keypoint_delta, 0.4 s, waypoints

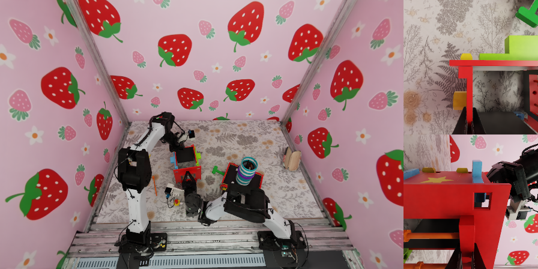R -60 753 403, -17 0 99, -1 -100 0, 12. L -91 732 547, 48 87 9, 19 0 -98, 5. Camera 863, 1 74 67, 100 -1 0

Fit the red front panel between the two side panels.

R498499511499488500499512500 L500500500498499505499499495
